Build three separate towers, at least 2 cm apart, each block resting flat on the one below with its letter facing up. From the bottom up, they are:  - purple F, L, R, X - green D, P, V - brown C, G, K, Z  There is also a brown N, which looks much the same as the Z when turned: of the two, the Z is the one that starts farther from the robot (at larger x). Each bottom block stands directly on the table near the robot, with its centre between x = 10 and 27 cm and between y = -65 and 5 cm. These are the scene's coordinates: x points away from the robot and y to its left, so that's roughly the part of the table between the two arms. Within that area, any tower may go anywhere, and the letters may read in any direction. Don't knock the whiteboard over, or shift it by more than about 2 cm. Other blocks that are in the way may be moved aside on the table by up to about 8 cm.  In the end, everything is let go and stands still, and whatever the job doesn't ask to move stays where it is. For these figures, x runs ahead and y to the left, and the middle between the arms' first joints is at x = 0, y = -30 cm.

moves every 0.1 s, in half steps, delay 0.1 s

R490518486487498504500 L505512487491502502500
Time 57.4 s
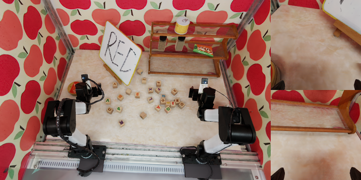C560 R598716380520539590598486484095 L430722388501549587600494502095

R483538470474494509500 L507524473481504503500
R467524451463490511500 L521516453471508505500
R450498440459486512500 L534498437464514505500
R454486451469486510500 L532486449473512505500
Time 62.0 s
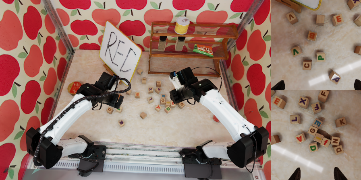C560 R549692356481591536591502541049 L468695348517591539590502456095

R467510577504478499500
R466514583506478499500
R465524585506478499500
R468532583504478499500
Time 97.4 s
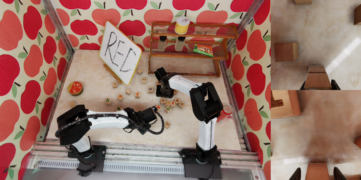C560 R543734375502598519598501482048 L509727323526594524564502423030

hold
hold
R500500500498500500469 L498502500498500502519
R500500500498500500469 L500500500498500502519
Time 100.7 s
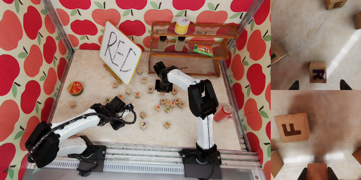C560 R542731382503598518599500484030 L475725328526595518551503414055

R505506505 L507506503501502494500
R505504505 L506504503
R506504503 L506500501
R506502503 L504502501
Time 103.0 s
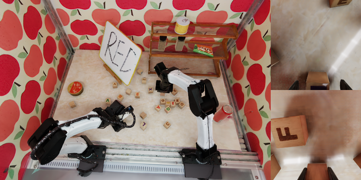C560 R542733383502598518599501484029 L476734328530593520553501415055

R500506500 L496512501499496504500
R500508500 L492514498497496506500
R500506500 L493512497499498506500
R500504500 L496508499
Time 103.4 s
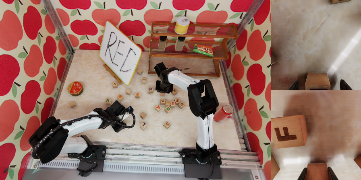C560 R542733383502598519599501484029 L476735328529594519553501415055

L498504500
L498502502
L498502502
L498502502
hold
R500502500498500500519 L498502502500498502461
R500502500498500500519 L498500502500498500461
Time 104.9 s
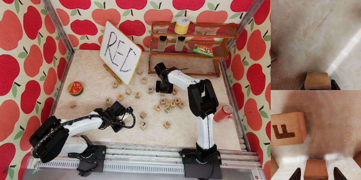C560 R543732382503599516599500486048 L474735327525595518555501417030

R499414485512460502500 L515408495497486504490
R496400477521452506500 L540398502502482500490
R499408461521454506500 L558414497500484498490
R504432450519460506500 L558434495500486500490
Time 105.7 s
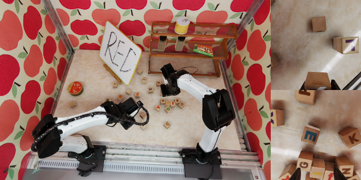C560 R547719368496597522598500519048 L492714325525594521560502420030

R498474438517464507493 L570470495502492498490
R496480434517462507493 L570476495500492498490
R494486448515468507495 L553482498500494500490
R490490457515466509500 L539492499502492500490
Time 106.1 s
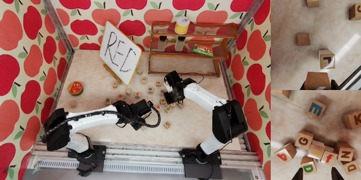C560 R549718358492597524595500531041 L502712323526594521561501421030

R490496468517464509500 L528500501502492500490
R491500464515464509500 L527504499502492500490
R488502475515468509500 L524508503502494498490
R485504491515474509500 L519506508503494494490
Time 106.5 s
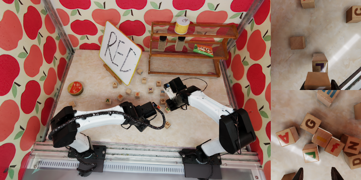C560 R550720351486596525589501546041 L506715322523595521563502423030

R484508497513478509500 L517504509505496493490
R486508499513480509500 L511508508505498495490
R485500501513484509500 L503512505
R487498504511488508500 L501514504
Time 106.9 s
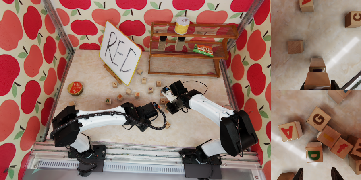C560 R550723349483595524584502554041 L508716323525594523564501423030

R487498506511492508500 L501514504
R489502506511494508500 L501516504
R491502504509496506500 L502512502
R491498504507498505500 L501506504
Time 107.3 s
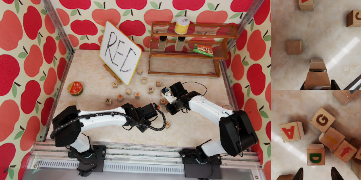C560 R549725349481595525583502556041 L508718323525594523564501424030

R491492506507498505500 L501502504
R491494504507498505500
R491494502507498505500
R491494502505498505500
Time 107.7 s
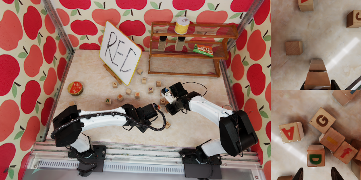C560 R549725350481595526583501556041 L508718323526594523564501424030

R494494501505498505500
R493490503506498503500
R496492501
R498496502
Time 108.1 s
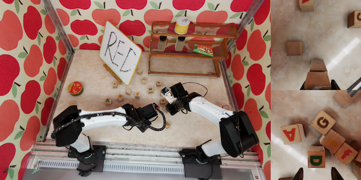C560 R548724350479594528583502556041 L508718323525594524565502424030

hold
hold
hold
R495516505502500502500 L502504498
R491528513506502503500 L502506498
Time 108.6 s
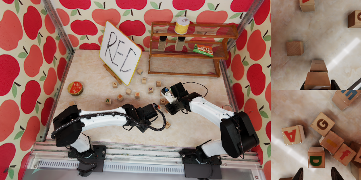C560 R548724350478593529582501557041 L508718323525594524565502424030

R491528513506502503500 L503506496
R492532509 L503504496
R495530505500502500500 L503502496
R496530501 L502502498
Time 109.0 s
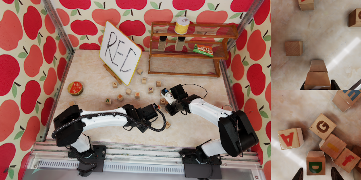C560 R548728351477592532582501557041 L508719323525594524564502423030

R498530500 L500504498
R498524500
R499524496494502497500
R501522494493502497500 L500500498
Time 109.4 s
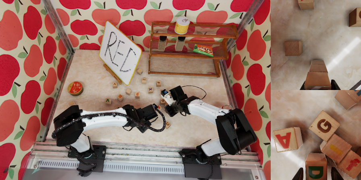C560 R548730351477592531582501557041 L508720323525594524564502423030

R504524491493502497500 L500502498
R503520493493502497500
R501518494494502497500
R501514496
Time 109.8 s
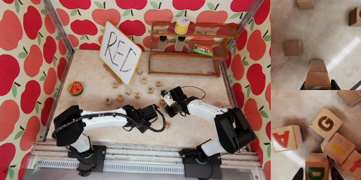C560 R548732350478593530582501557041 L508720323525594524564502423030

R501512496
R501512496
R501512496
R501510496
R500506498
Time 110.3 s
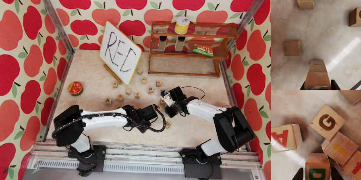C560 R548733350478593528582502557041 L508720323525594524564502424030

hold
hold
hold
hold
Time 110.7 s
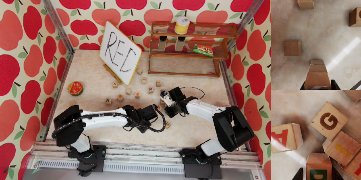C560 R548734349479594528583502556041 L508720323525594524564502424030

R502500500500500500476 L500498500498500500519
R500500500500500500476 L500498500498500500519
R500500500500500500487 L500500500498500500514
R502500500500500500488
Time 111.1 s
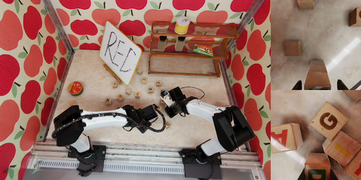C560 R548734350479594528583502556029 L508720323525594524564502424047

R500500500500500500488
hold
R505490493496498497490 L489490494497502506500
R509482483493498497490 L480482488494502509500
R505460483493490497490 L478450490494500511500
R501438484494482497490 L485414495497498506500
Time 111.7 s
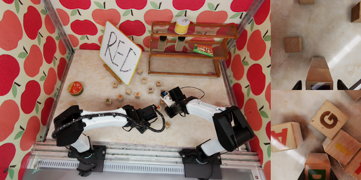C560 R549733348480595525582502556029 L506720321520595522564504423047

R474424497500470500490 L481394504500490498500
R446422504506460503490 L466394510503482494500
R427440500503458505490 L434418516503478496500
R422458493501460504490 L415438527504476499500
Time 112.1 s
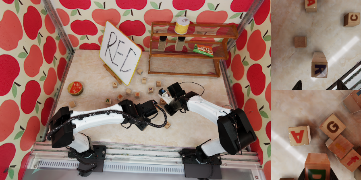C560 R542723350476594525574500568029 L504705322523594523568501427047

R428474492497466504490 L413452530504480499500
R428484492498468502490 L407468527504482499500
R424486494498468502490 L404482524504484503500
R419484497500466502490 L402488524504486503500
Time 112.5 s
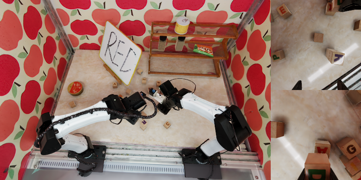C560 R531721349473594521562500579029 L491698328523593528577500436047

R417484496499466504490 L406490525504486503500
R419488497499468504490 L406492523504486503500
R420490495497468504490 L408494521502488500500
R442490495497476504490 L435498510
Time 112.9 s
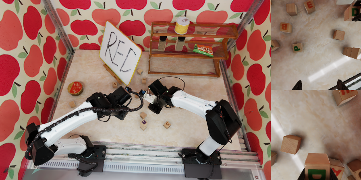C560 R518721350470594517549500587029 L477697333520592533584501446047

R442492493498474502490 L437500510500496502500
R440494493498472502490 L433502512500498502500
R424496492498468502490 L417502517500494502500
R443498491497474504490 L437500508
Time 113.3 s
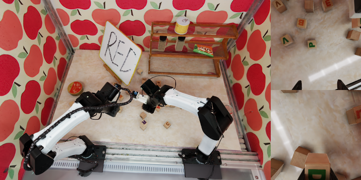C560 R508721350468594513539500592029 L465697337517592536589502454047

R447500490497472504490 L444498506502502500500
R447500492498472502490 L440502507500500500500
R432500495499466504490 L420504513500494500500
R445500491497472504490 L444500508
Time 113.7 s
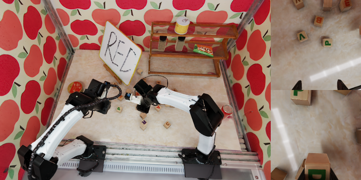C560 R500723350467594510528500596029 L453696341514591538592502461047

R458504488498472502490 L452500507500504500500
R465506489496472501490 L458502506500506498500
R463508491498470502490 L449502509500502498500
R467508490495472503490 L462502505502504498500
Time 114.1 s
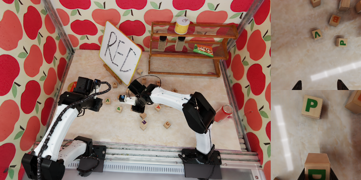C560 R494725350466594506517500598029 L444696343512591539594503466047

R478512488496478501490 L475500503502506498500
R485512491495484503490 L481500504502506498500
R487512491497486504490 L483500505
R487512493497488504490 L485500505500504498500
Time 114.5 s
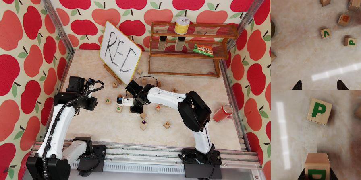C560 R493728349466594503511501599029 L439697344511591539594503467047

R489512494497490504490 L489500506
R489512492497490504490 L493500505
R491514492497492504490 L495496505503504496500
R492516490497492504490 L495494507505502497500
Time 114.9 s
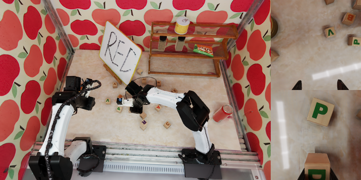C560 R492729350466594503509500600029 L436697344511592538595503468047

R494520489495492503490 L493494507
R496518489496494501490 L497494506
R496512489496494501490 L501494506505504497500
R496508489495494503490 L505494507505506497500
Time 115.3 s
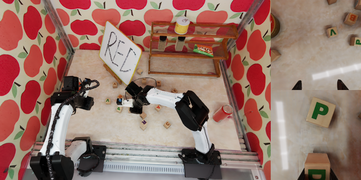C560 R492731350466594503509500600029 L435697344510592539595503469047

R496506489495494503490 L505494507505504497500
R496506489496494501490 L505494507505504497500
R496504489496494501490 L503494505
R496504491496494501490 L503496505
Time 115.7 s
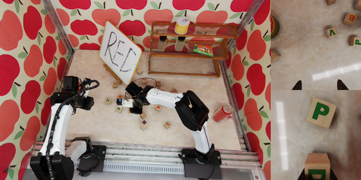C560 R491731349465594503508500600029 L435697345511591539595502468047

R498504491 L501496504
R499502494 L502498502
hold
hold
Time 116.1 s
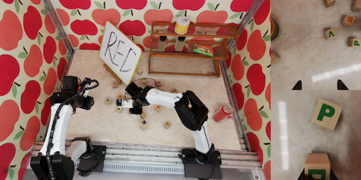C560 R491731348464593501506502600029 L435697345513591540594502467047

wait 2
R500506502
R497512504
R499516504
R499516504
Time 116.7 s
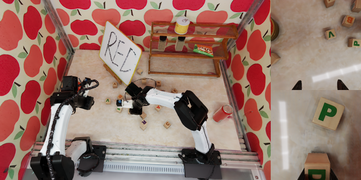C560 R491733348465594500506503600029 L435697345513591540594502467047

R497508504502502502520
R497504504502500502520
R507490497498500498514 L500500500498500500508
R514474492497500495500 L500500500498500502508
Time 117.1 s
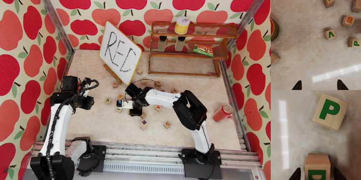C560 R491734348465594500506503600048 L435697345513591541594502467051

R518454491497500493500 L500500498498500500505
R517432497499498494500
R532416514503496494500 L510496502498492502500
R552408528507494497500 L517490505496486501500
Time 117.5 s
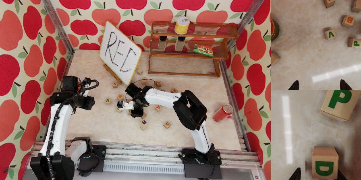C560 R494731346471595495504507600048 L435697345512591541594502467055

R556418527509494498500 L517488505496484501500
R568430538509498498500 L534488513498488502500
R572442540509500498500 L553488518502492502500
R577448543509500498500 L575490523502498502500
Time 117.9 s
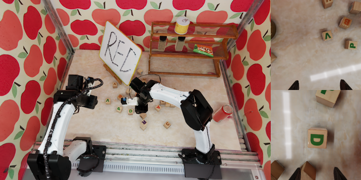C560 R502724349473596495502506600048 L442697345512592538594501467055

R559454534508500500500 L548488524504492501500
R562460528507500497500 L546496527506492501500
R566466525507500497500 L550506526506494501500
R578468529505502495500 L572518526504502501500
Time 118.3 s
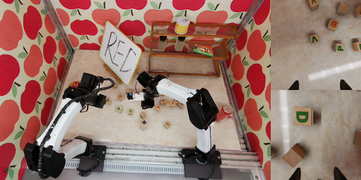C560 R510721354473596496502505600048 L452698347513592536593501464055

R570468528507504497500 L559514523
R572470528507504495500 L551528522502498502500
R575474525505502495500 L550540518502498502500
R586476529505502493500 L554556514499500504500
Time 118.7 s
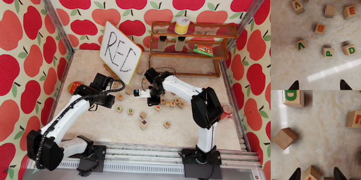C560 R519720359474597497504504600048 L463702349515593534592500460055

R571478524505502493500 L541548510
R568482519505500493500 L532552514501496504500
R562484514506498491500 L527554517504496503500
R564486514506498491500 L528564515
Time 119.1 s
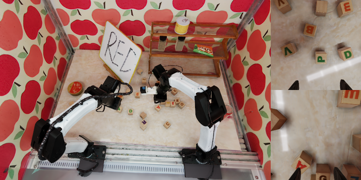C560 R528721363476597497505504600048 L469711349515594531591500458055

R558484515505500493500 L522552512
R547490511505502493500 L513540515504496501500
R535496507505500493500 L509532516506496501500
R528500503505500493500 L504536511
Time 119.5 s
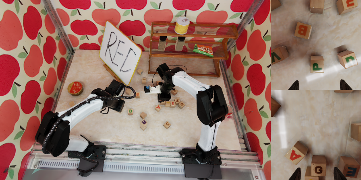C560 R534722364478598496504505600048 L472718350515594530590500457055

R527500507507502493500 L501536506
R527498509507502495500 L501530506
R524496511507504495500 L503522507
R522496512507504495500 L501520506
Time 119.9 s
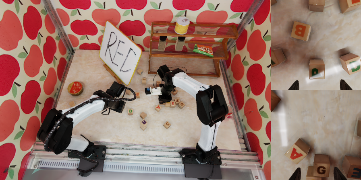C560 R535724363480598496503505600048 L473722350515594531591500457055

R518500512507504495500 L499522504
R519504510505504495500 L498526502
R519506508505504497500 L496524501
R517502507505504497500 L498518502
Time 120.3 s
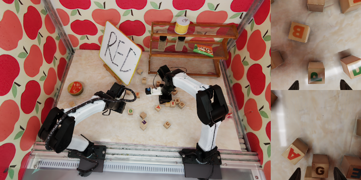C560 R535725364480598497504504600048 L473725350515594531591500457055

R517500507505504497500 L498510502
R517496509505502497500 L497508504
R517496507503504496500 L496508501
R517496507503504496500 L494510501
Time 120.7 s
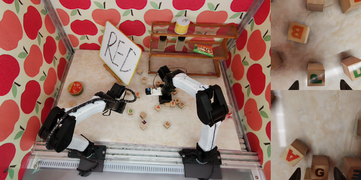C560 R536725364479598497504503600048 L473725350515594532591500458055

R515496505503504496500 L494508499
R512496502 L496506499
R506494501
R502492502
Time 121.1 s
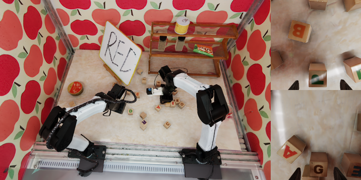C560 R538726364481598498505503600048 L472726350513594532591502459055

R500490502
R500490502
R498492502
R498494502
